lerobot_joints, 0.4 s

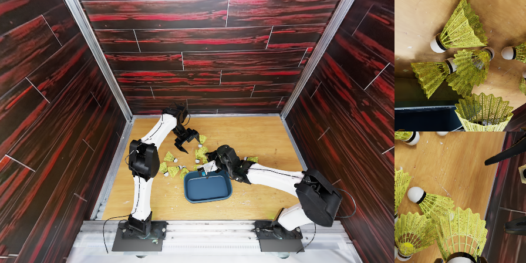R joints 46 88 48 6 5 -81, 310 3 152, 62 55 -56, 48 29 83, 24. L joints -20 124 115 -79 30 -55, 373 85 154, -14 -47 -87, 59 -75 30, 80. Camera -118 45 884, 63 2 -77, 0 -100 -2
{"right_j1.pos": 45.9, "right_j2.pos": 87.7, "right_j3.pos": 48.1, "right_j4.pos": 6.1, "right_j5.pos": 4.7, "right_j6.pos": -81.4, "right_grip.pos": 27, "left_j1.pos": -20.3, "left_j2.pos": 123.9, "left_j3.pos": 115.4, "left_j4.pos": -79.5, "left_j5.pos": 29.6, "left_j6.pos": -55.1, "left_grip.pos": 91}

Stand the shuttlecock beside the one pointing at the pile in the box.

{"right_j1.pos": 51.2, "right_j2.pos": 93.6, "right_j3.pos": 79.0, "right_j4.pos": -48.2, "right_j5.pos": -3.7, "right_j6.pos": -59.2, "right_grip.pos": 21, "left_j1.pos": -15.6, "left_j2.pos": 100.9, "left_j3.pos": 86.7, "left_j4.pos": -66.9, "left_j5.pos": -0.5, "left_j6.pos": -47.6, "left_grip.pos": 87}
